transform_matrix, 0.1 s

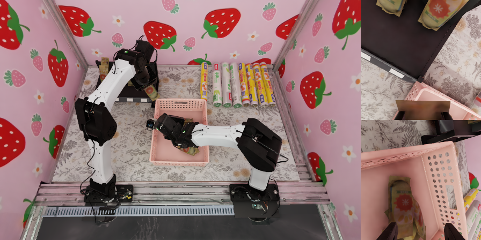R 290 42 106, 75 19 -64, 66 -27 70, 53. L 443 155 190, 35 -2 -94, 50 -84 20, 32. Camera -167 -3 889, 51 1 -86, -1 -100 -1
right matrix: 0.041 0.661 0.750 0.290 0.945 -0.270 0.187 0.042 0.326 0.700 -0.635 0.106; gripper: 0.053
left matrix: 0.790 0.501 0.354 0.443 0.540 -0.841 -0.016 0.155 0.290 0.204 -0.935 0.190; gripper: 0.032

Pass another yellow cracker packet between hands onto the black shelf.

right matrix: 0.112 0.762 0.637 0.294 0.891 -0.361 0.275 0.040 0.440 0.537 -0.720 0.113
left matrix: 0.811 0.291 0.508 0.477 0.324 -0.946 0.025 0.162 0.487 0.144 -0.861 0.198; gripper: 0.030
